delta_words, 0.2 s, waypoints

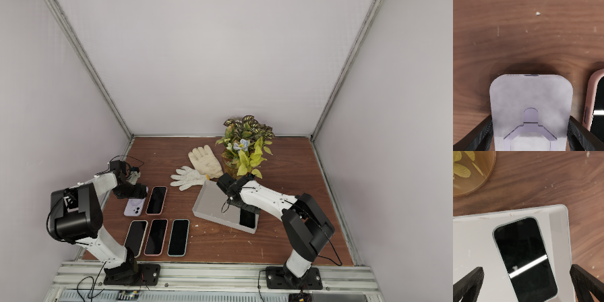R 77 802 381, 26 91 31, 91 -12 -40, 94. L -460 854 453, 1 97 23, 100 0 -2, 76. Camera 880, -2 76 65, 100 2 0

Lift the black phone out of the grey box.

R down 27 away 13 tipaway 0 open 1 L right 1 down 10 near 5 tipaway 0 close 41
